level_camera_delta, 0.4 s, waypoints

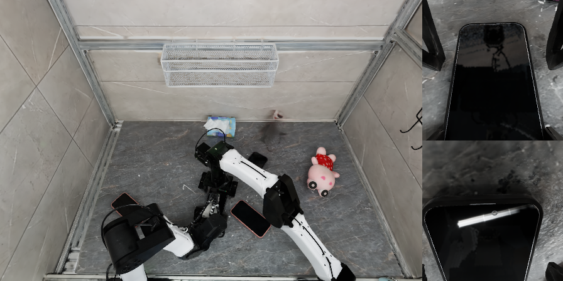R 26 871 442, 0 100 -10, 96 -3 -28, 91. L 7 887 375, 21 57 79, 97 0 -26, 74. Camera 899, 0 77 63, 100 0 0

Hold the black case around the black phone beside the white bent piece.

R498524499501500501500 L499504498498500502482
